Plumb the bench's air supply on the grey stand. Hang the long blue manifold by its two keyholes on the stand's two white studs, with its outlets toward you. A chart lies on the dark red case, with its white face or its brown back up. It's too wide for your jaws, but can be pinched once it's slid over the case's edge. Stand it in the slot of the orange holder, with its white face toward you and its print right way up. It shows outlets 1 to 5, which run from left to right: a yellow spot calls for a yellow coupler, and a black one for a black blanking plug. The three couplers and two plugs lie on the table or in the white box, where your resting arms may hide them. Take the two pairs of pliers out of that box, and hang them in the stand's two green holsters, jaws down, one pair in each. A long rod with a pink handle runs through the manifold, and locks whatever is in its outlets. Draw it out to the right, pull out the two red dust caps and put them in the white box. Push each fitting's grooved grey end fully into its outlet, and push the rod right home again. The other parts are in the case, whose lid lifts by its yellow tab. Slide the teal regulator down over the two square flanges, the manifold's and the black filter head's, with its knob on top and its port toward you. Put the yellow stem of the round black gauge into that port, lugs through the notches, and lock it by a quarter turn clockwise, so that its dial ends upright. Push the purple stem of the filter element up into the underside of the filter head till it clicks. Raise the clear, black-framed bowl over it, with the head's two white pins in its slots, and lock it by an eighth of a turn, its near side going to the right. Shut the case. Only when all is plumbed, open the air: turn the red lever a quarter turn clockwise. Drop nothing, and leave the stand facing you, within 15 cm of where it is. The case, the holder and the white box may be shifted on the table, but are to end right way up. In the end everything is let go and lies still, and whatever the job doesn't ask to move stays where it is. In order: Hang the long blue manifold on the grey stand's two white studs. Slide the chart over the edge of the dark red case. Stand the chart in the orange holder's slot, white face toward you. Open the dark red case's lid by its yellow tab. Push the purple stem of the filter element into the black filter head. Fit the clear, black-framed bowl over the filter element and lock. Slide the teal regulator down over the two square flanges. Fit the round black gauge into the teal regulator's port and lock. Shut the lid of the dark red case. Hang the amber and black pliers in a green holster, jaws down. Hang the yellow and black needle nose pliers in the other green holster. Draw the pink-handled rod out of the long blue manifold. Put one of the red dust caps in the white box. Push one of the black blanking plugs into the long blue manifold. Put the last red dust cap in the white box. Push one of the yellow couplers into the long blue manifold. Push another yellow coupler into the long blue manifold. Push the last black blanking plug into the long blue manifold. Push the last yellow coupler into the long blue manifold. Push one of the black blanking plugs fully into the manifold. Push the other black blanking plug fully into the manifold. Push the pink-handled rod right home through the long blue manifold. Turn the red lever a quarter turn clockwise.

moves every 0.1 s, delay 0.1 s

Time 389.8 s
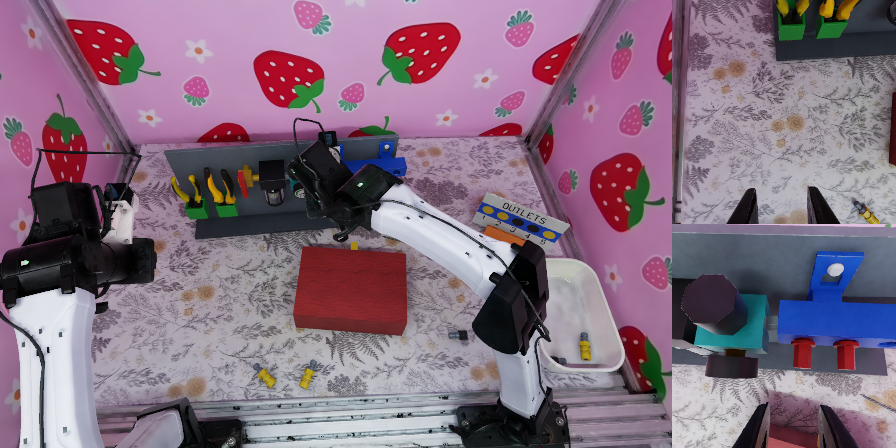C557 R497666379491573568599499515033 L420654334497587549600501504030

R506492513505504502500
R504490511505504502500
R503490511505503502500
R503490511505503503500
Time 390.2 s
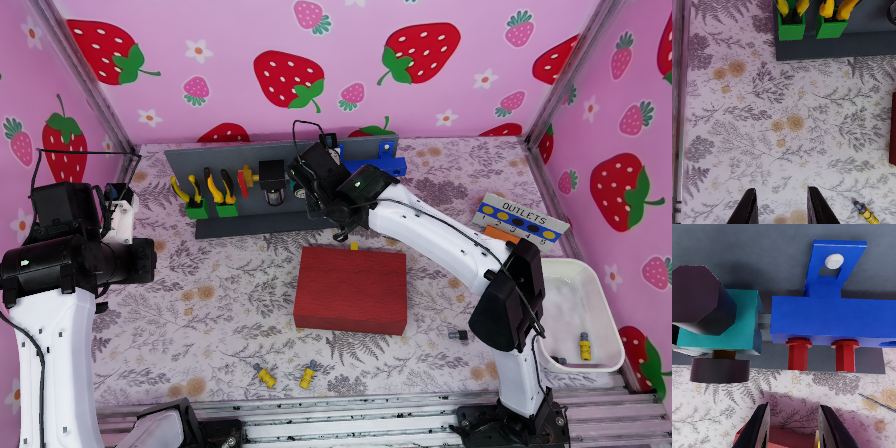C557 R498667380492573568599498514033 L420654334497587549600501504030

R503490511505503503500
R502490510505503503500
R500491507504502502500
R498493504503501502500
R498495502
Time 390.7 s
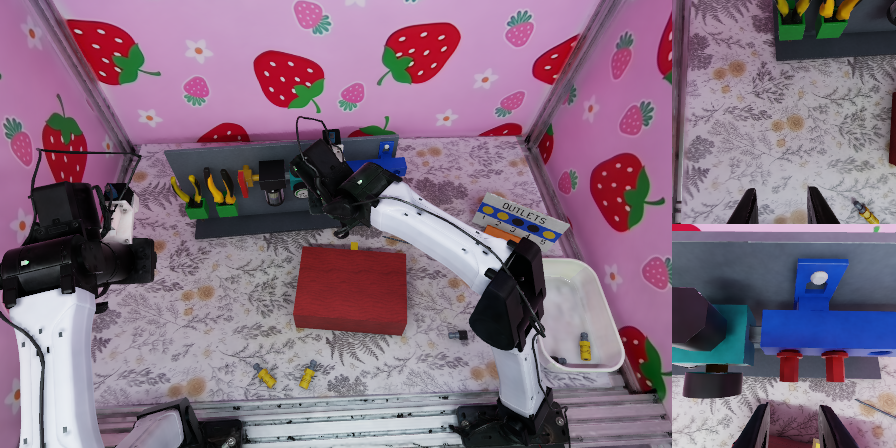C557 R499665382493570571599499511033 L420654334497587549600501504030

R498497501
R499498500
hold
hold
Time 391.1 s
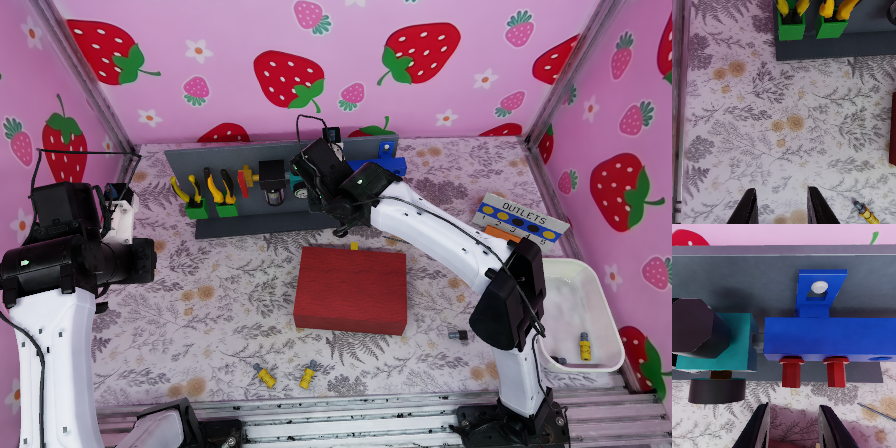C557 R498665383492569572599500511033 L420654334497587549600501504030

hold
R500503504
R499508509
R499508508
R498512510
R497515510
R496516510
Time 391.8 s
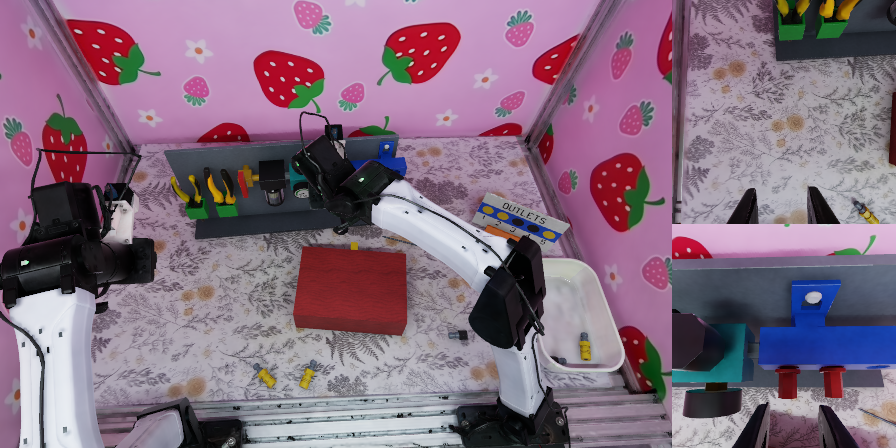C557 R499665385492568572600501509033 L420654334497587549600501504030

R496514507
R496513506499498499500
R495511506499497499500
R496513507498497499500
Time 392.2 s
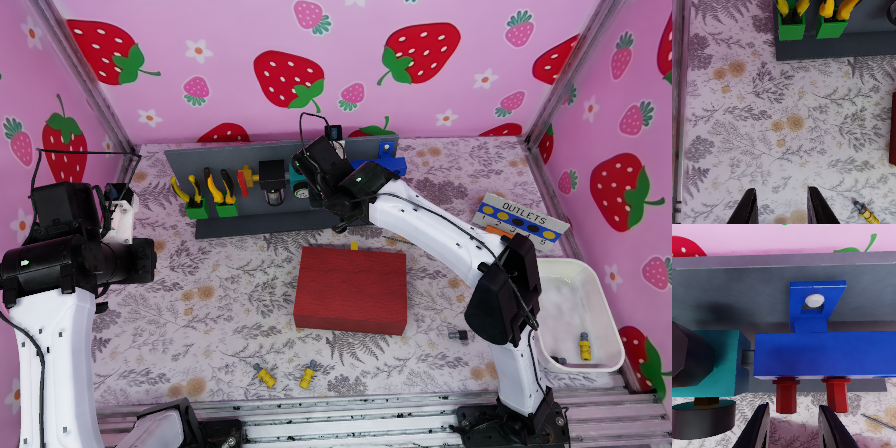C557 R498667387493568573600501509033 L420654334497587549600501504030

R496516508498497499500
R496515507498497499500
R496512504498497499500
R496510502498497499500
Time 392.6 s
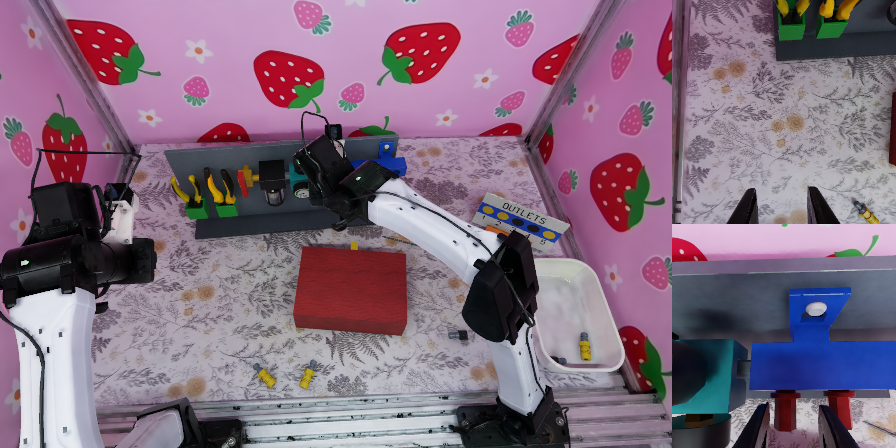C557 R499669389493568573600501509033 L420654334497587549600501504030

R496510500498497499500
R496510500497498499500
R496510500497498499500
R497511500497498498500
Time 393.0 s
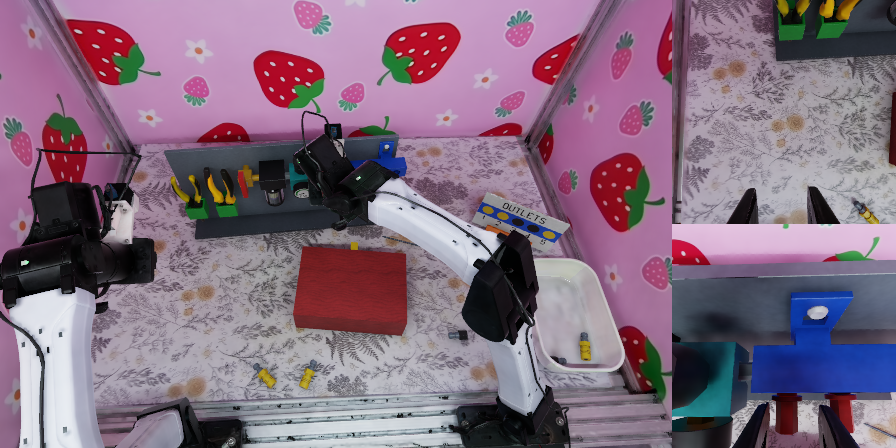C557 R498669390492568573600502509033 L420654334497587549600501504030

R498510499497498498500
R500507499498498498500
R501503499
hold
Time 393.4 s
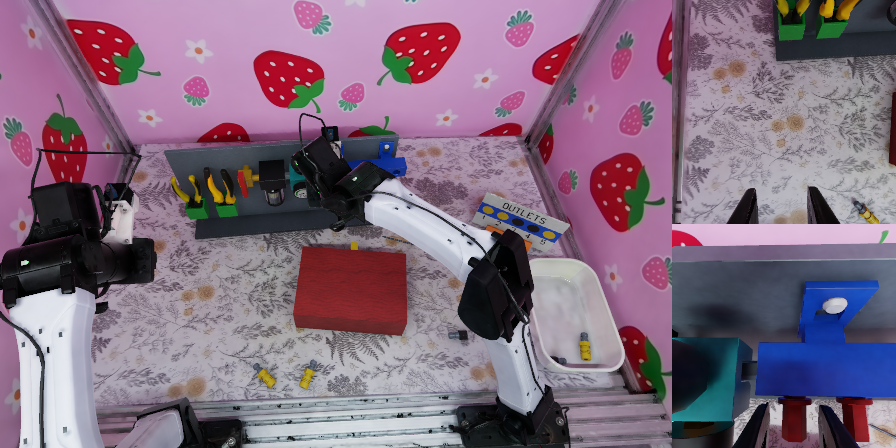C557 R497671390492569572599501511033 L420654334497587549600501504030

hold
hold
hold
R501500499500500500494
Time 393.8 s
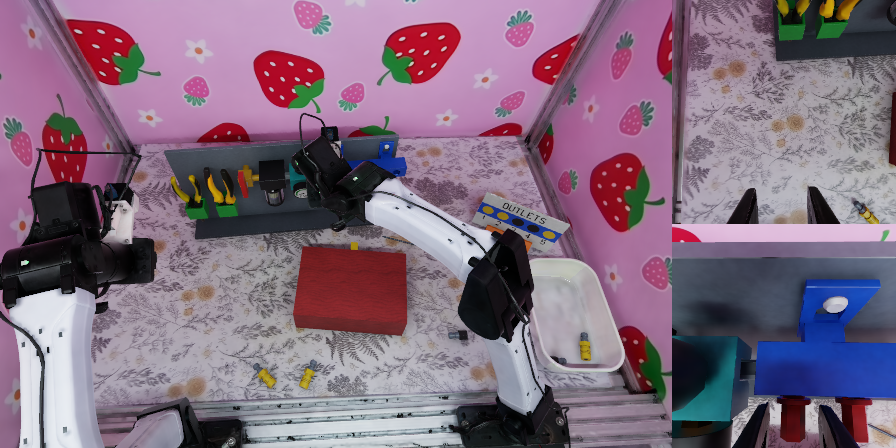C557 R497671390492570571599500511033 L420654334497587549600501504030

R500500499500500500494
R500500499500500500488
R500500499500500500488
R500500499500500500488
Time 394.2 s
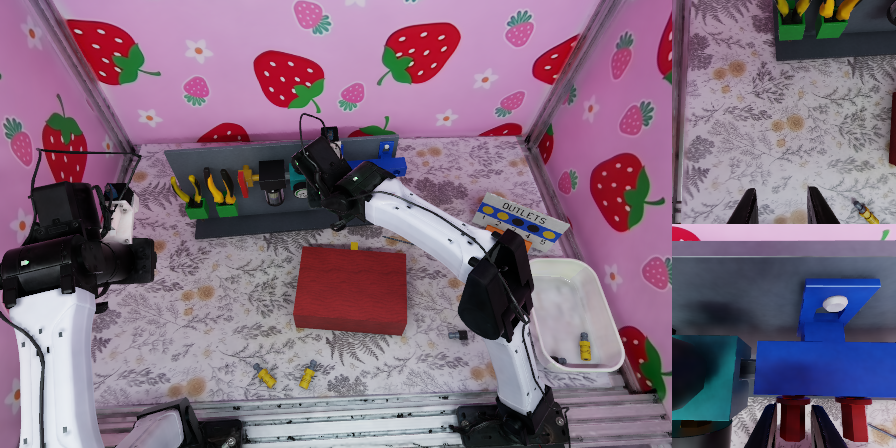C557 R497671390492570571599500511018 L420654334497587549600501504030

R500500499500500500490
R500500499500500500492
R500500499500500500492
R500500500500500500495
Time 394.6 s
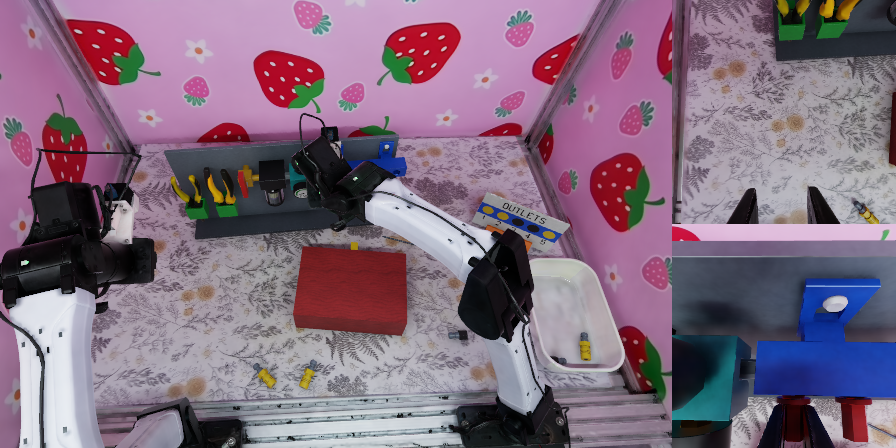C557 R497671390492570571599500511013 L420654334497587549600501504030

R500500499500500500495
R500500499500500500504
R500500499
R501500500
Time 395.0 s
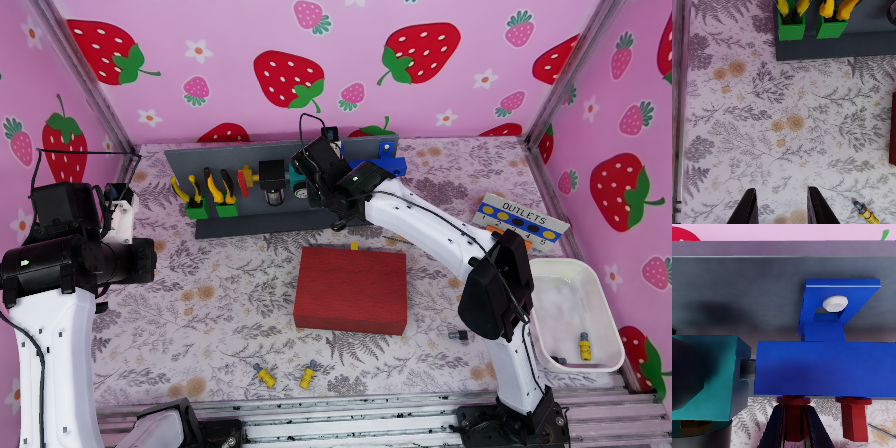C557 R497671390492570571599500511013 L420654334497587549600501504030

hold
R501500498
R500500497
R500500493
R501500490
R503500487
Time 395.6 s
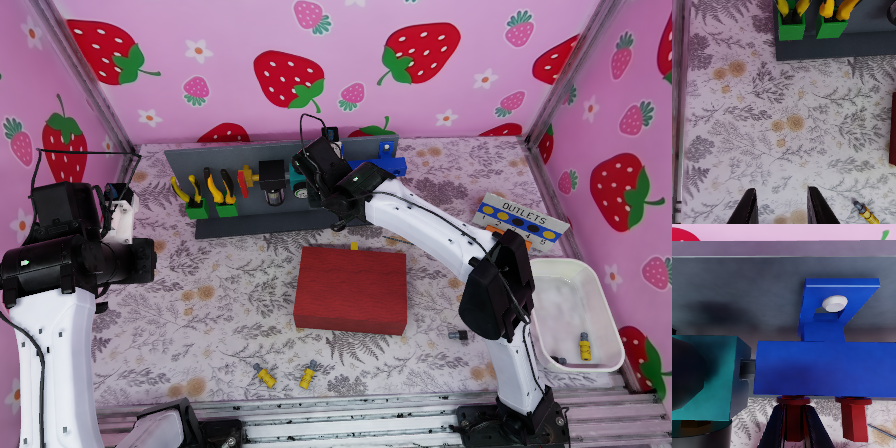C557 R497671390491569572599501511013 L420654334497587549600501504030

R503500483
R503500480
R504500477498500498500
R504500476497500498500
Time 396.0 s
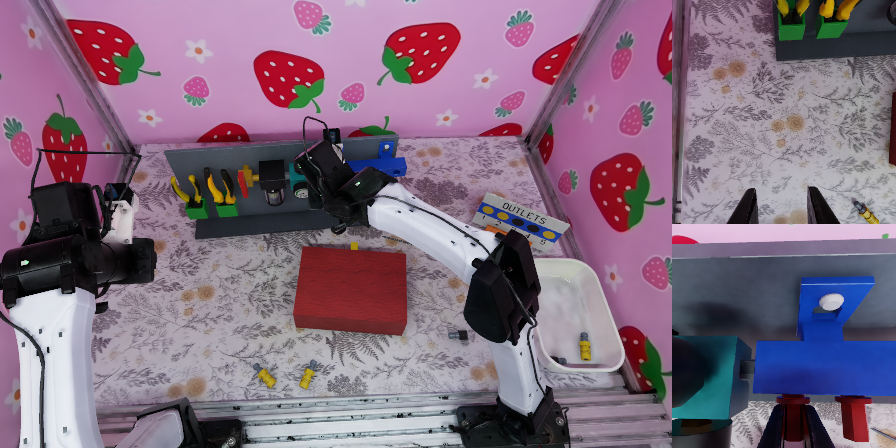C557 R497671390490567574599502511014 L420654334497587549600501504030

R504500473496500497500
R504500471495500496500
R504501471495499495500
R504501470494499495500
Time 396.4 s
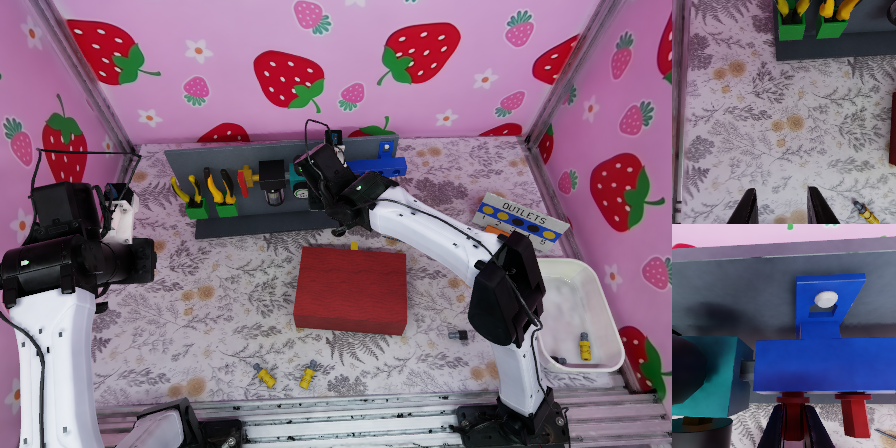C557 R498671389490565575599505509014 L420654334497587549600501504030

R505501469494498495500
R505501470494498495500
R505502470494498494500
R504501480495499496500
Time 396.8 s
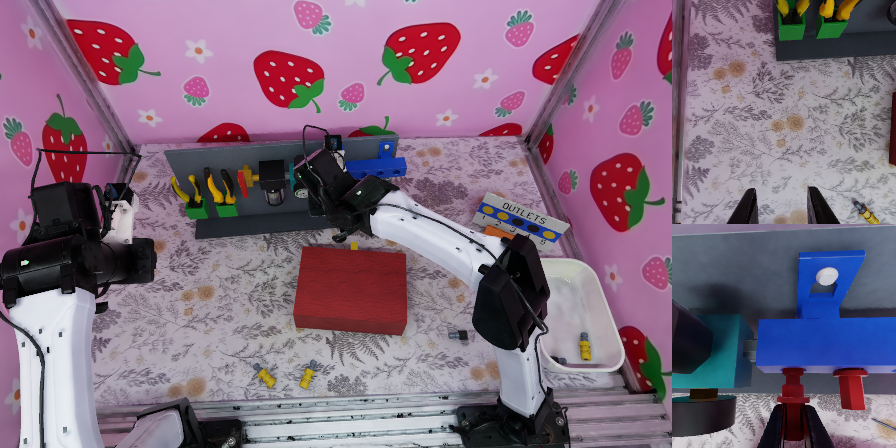C557 R498672383491568573599501512014 L420654334497587549600501504030

R504498492
R503495497
R502493499
R501492500
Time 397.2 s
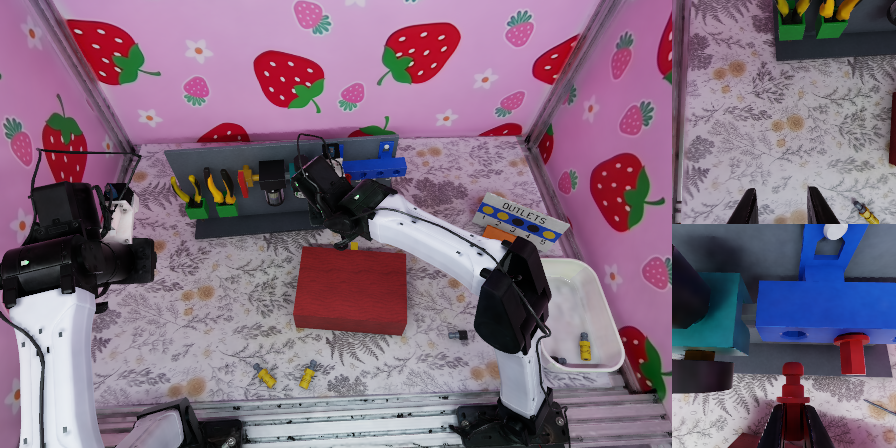C557 R499674381493571570599499512014 L420654334497587549600501504030

R500492500
R500491500
R500492501
R499493501
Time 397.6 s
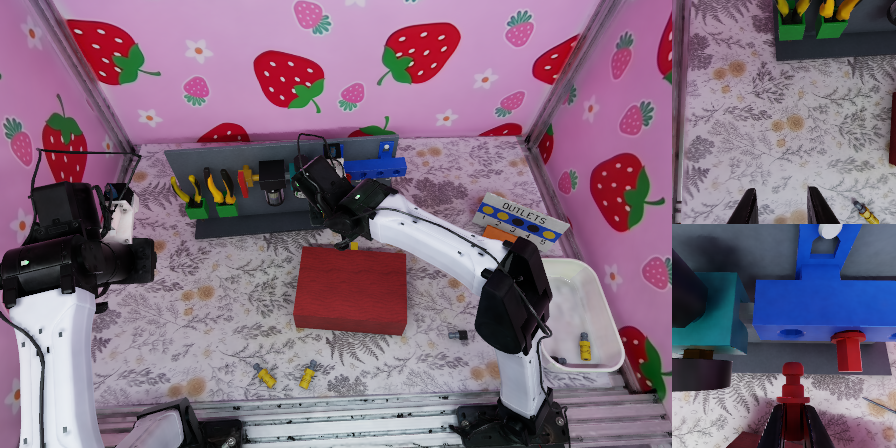C557 R499672380492570571599500511014 L420654334497587549600501504030

R499496501
R499498501
R499498501
R499498501
R499498501
R499498501
hold
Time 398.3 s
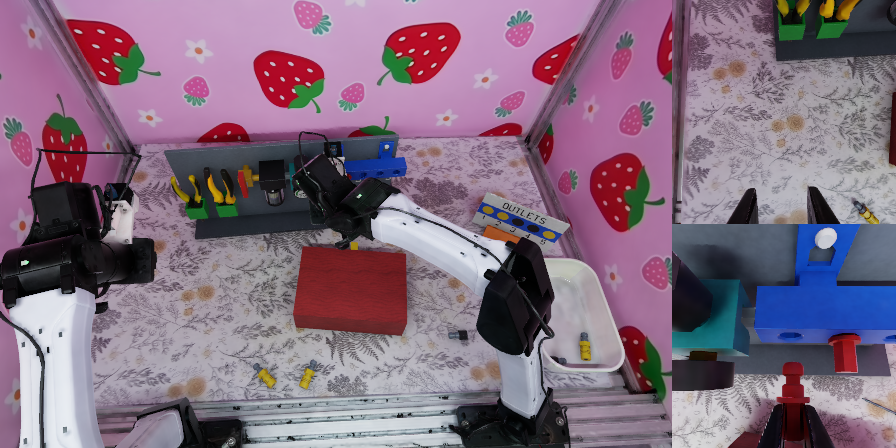C557 R499672381492570571599500511014 L420654334497587549600501504030

hold
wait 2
R504502495500502500500
R509503489499504500500
R522505474498510501500
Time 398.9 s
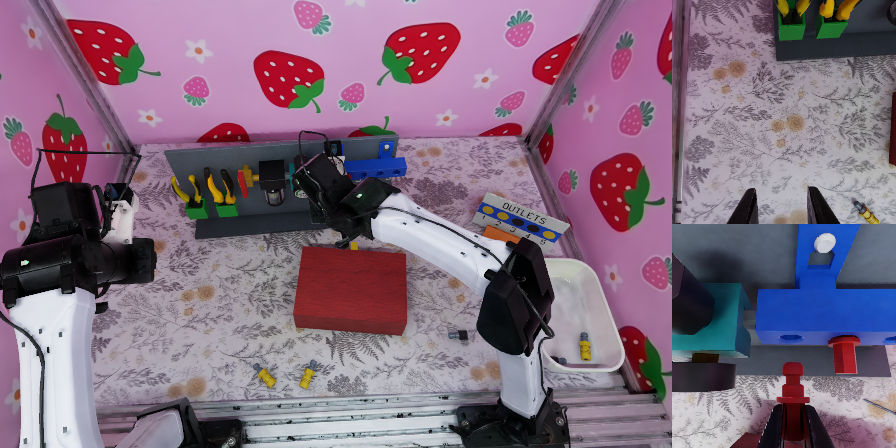C557 R499671380492569572600501510014 L420654334497587549600501504030

R534508460497514501500
R545512450496519500500
R550513448496522501500
R556515451496526501500
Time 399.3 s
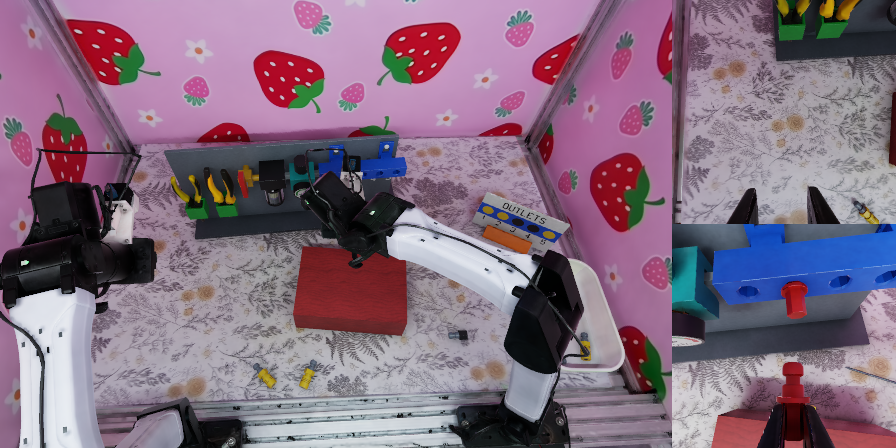C557 R509671367500571571600505496014 L420654334497587549600501504030

R561518453495528501500
R568519458494531500500
R572520461494533500500
R575520464493534500500
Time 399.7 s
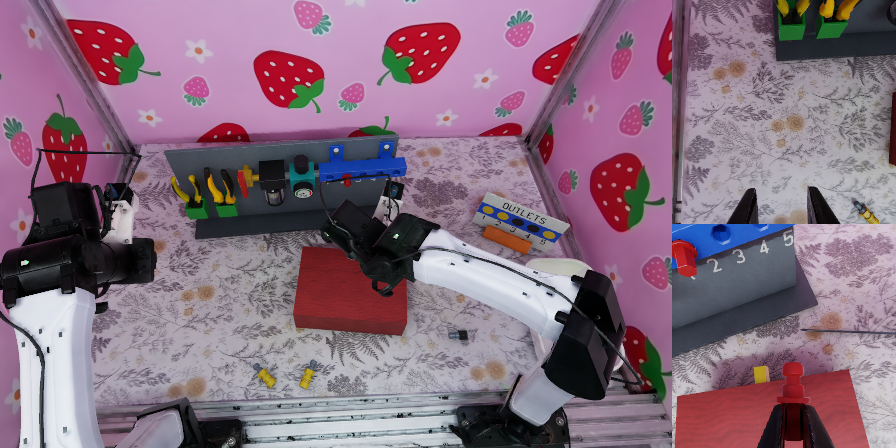C557 R526673354514574566595509469014 L420654334497587549600501504030

R578520465493535499500
R580519466492536499500
R580519466492535499500
R579519466491535499500
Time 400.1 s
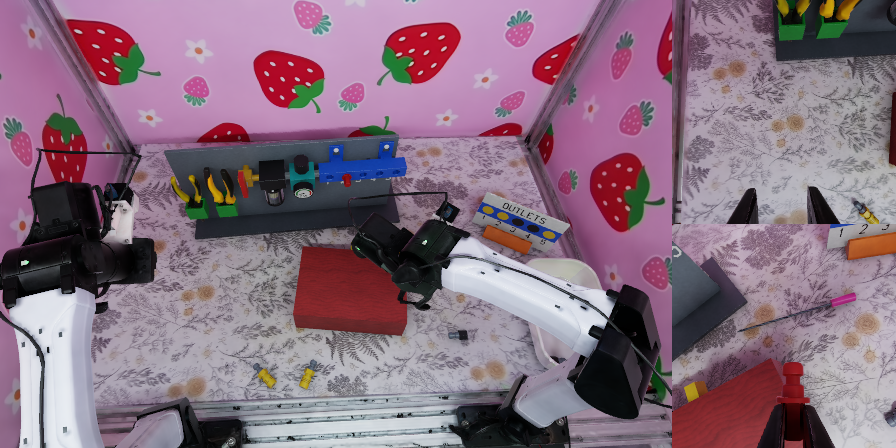C557 R547676347531578555578512439014 L420654334497587549600501504030

R578520465490534500500
R576520466489534500500
R574521466488533501500
R572521468487532501500
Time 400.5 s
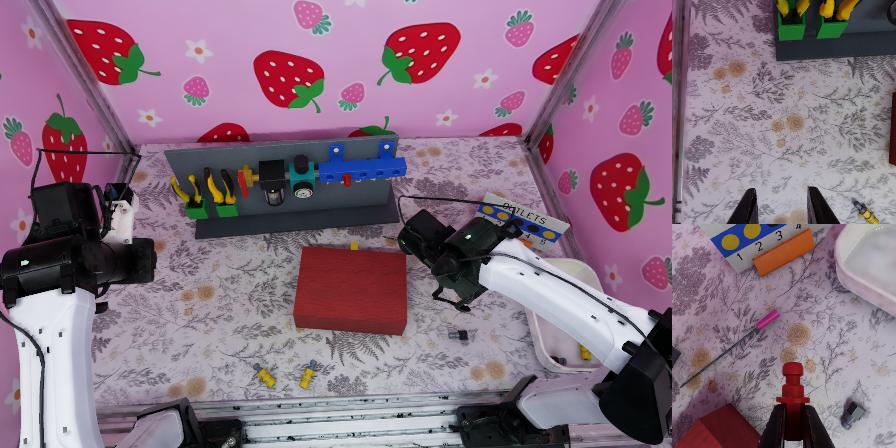C557 R571678341544581538550513414014 L420654334497587549600501504030

R571521468487531502500
R569520471487527502500
R567520473487523502500
R564520484488516502500
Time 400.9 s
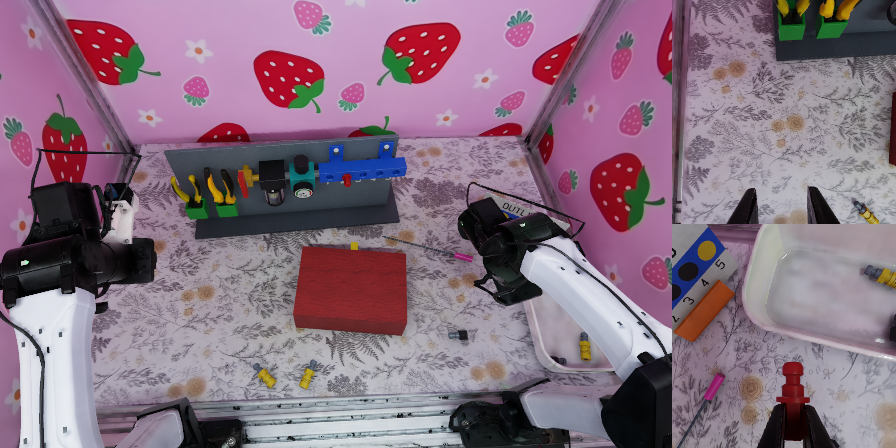C557 R595681336551584516515510402014 L420654334497587549600501504030

R561521495489510503500
R557521510491502503500
R553523522491497502500
R541528527492493502500
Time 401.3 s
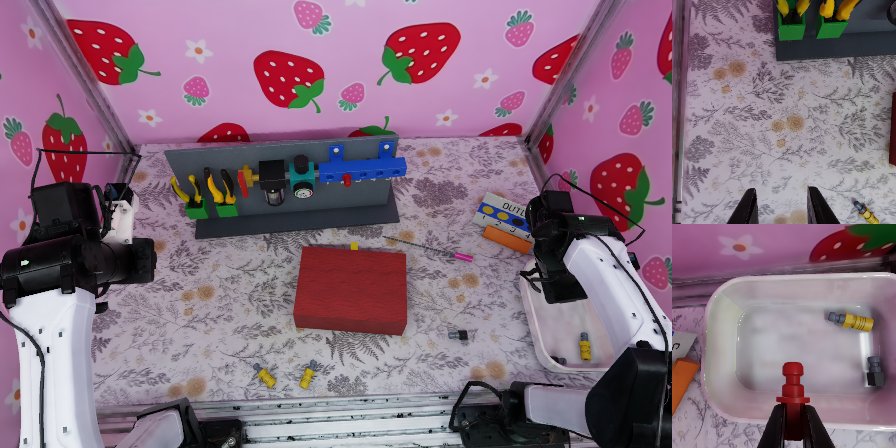C557 R617685336552586503499504400014 L420654334497587549600501504030

R531530528495492502500
R516528518497493502500
R506526510497494502500
R500521502496496502500
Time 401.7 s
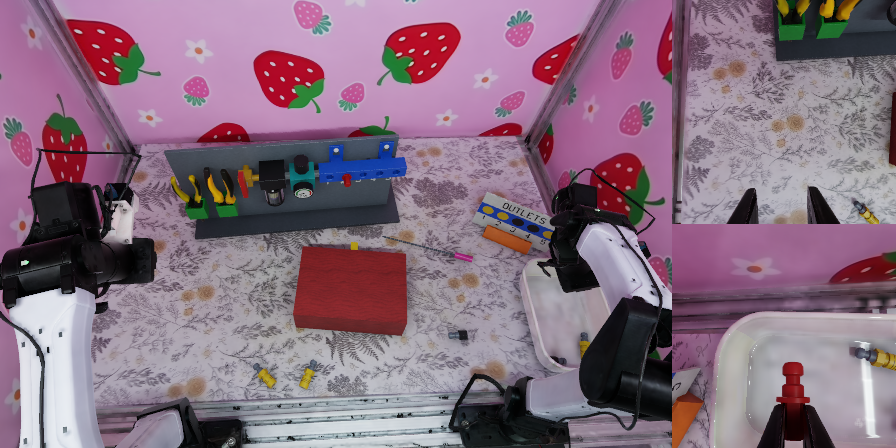C557 R625690344552585506503505400014 L420654334497587549600501504030

R498521496494497503500
R497519493493498503500
R497519492493498504500
R497519491493499504500
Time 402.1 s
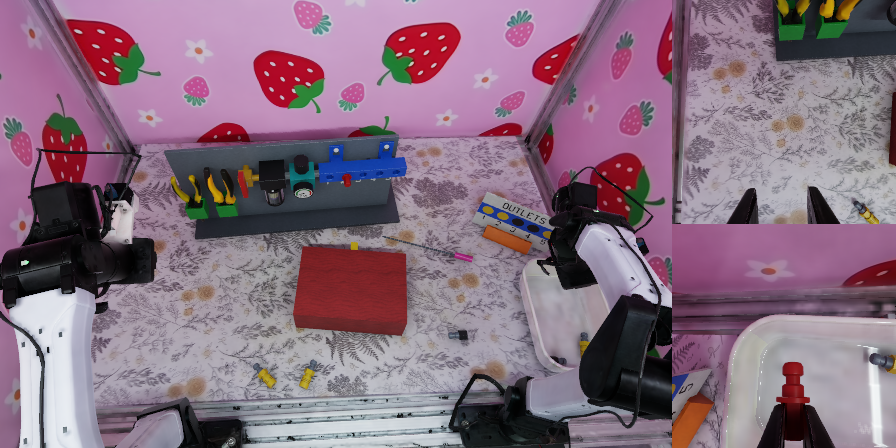C557 R625690346553585508504506400014 L420654334497587549600501504030

R497519490493499504500
R497515491494499503500
R498509495496499502500
R499503498
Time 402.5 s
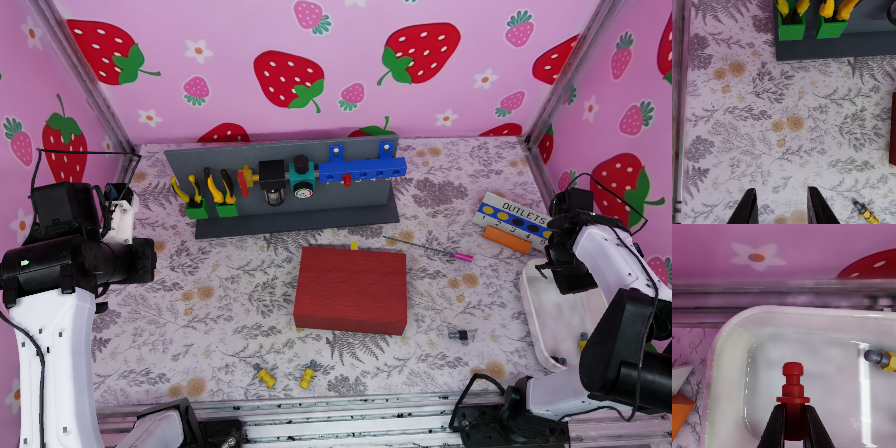C557 R625695344550587504505501400014 L420654334497587549600501504030

hold
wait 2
R500504499
R500508499
R500520499
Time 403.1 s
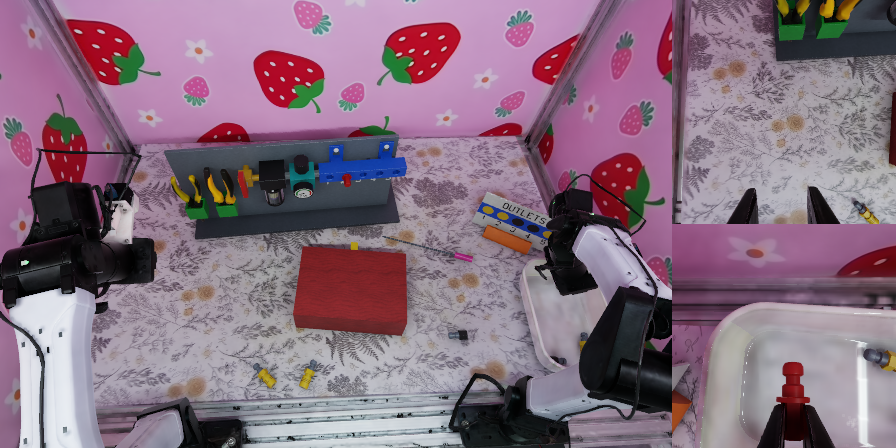C557 R624696343550587503506500400014 L420654334497587549600501504030

R501528500
R502523502
R503519506
R503515508504500498500
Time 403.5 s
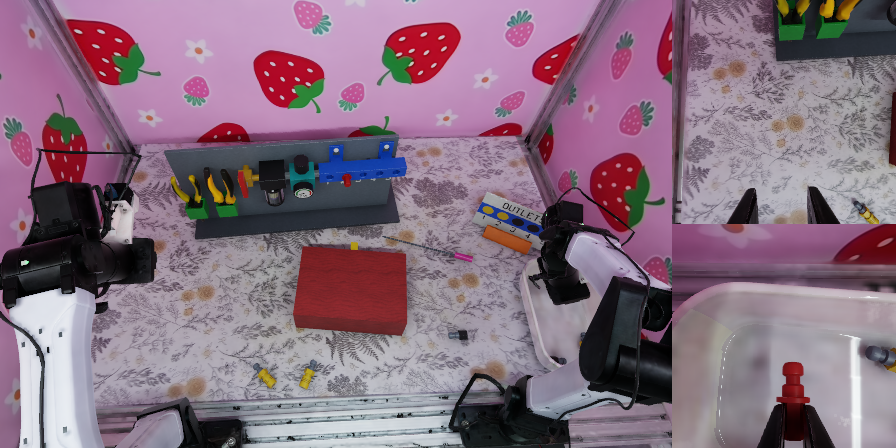C557 R624704342549587500506497400014 L420654334497587549600501504030

R502517507503500498500
R502516505
R502510506503500499500
R502507506503500499500
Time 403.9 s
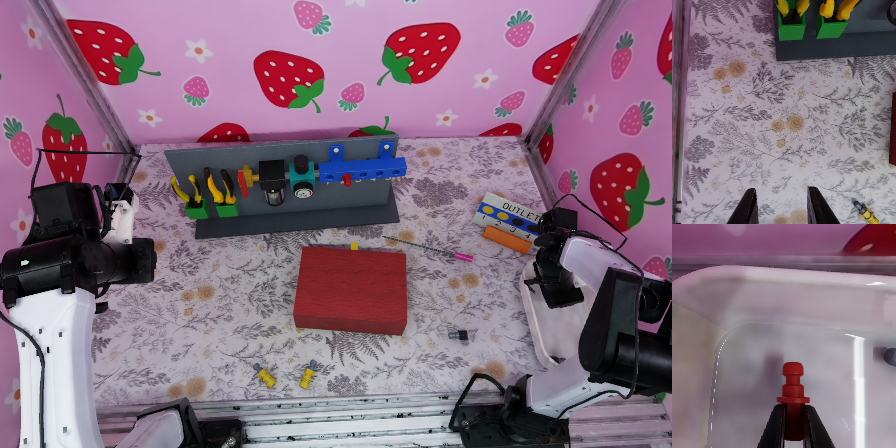C557 R624709342549587501506498400014 L420654334497587549600501504030

R502507505503500499500
R501509503
R501509502
R501508503
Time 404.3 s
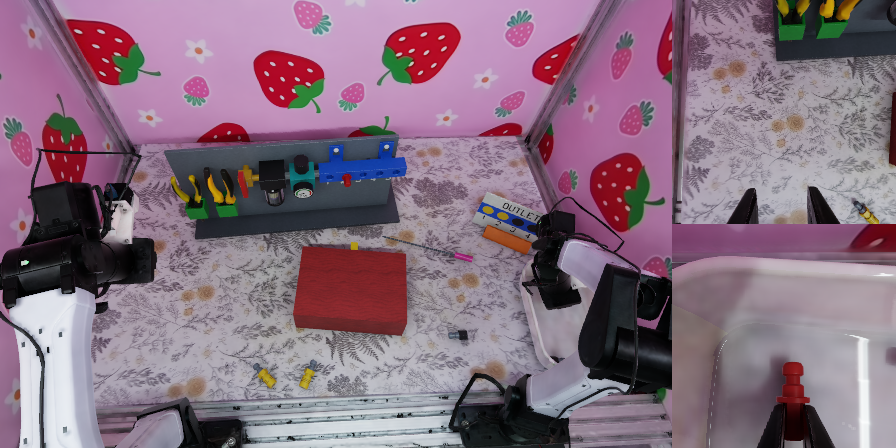C557 R625712342549587502506499400014 L420654334497587549600501504030

R501506504
R501504503
R501502503
R500501502
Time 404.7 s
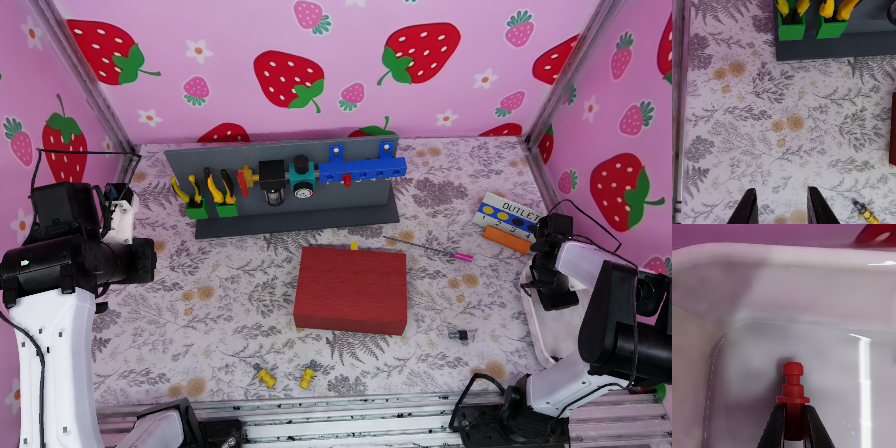C557 R625713343550587502506500400014 L420654334497587549600501504030

hold
hold
hold
R500501501500500500515
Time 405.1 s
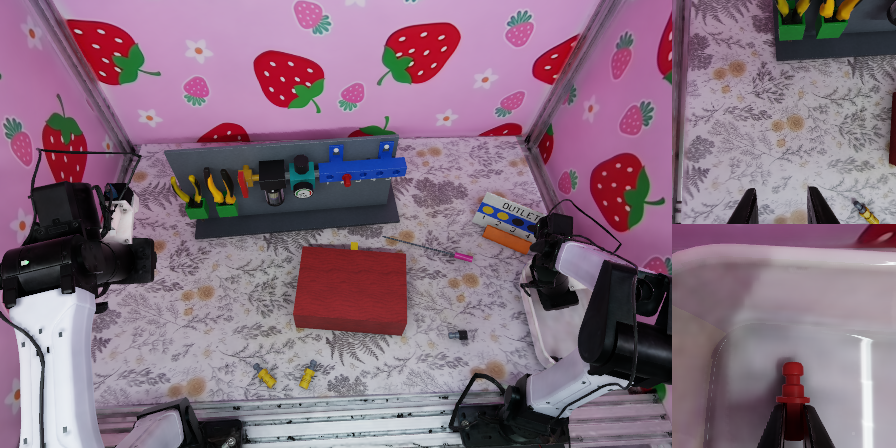C557 R625713343550587503506500400014 L420654334497587549600501504030

R500500500500500500515
R500500500500500500510
hold
hold
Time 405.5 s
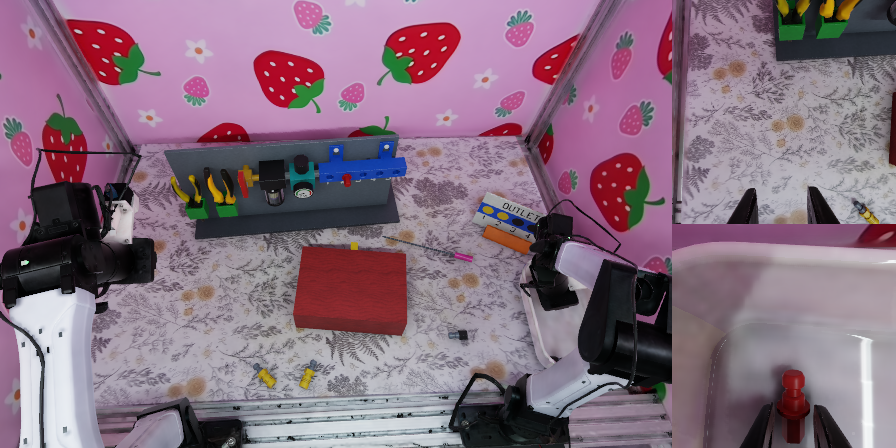C557 R625714343550587503506500400027 L420654334497587549600501504030

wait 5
R500495500
R500490500
R500477500
R500463501
R501450504
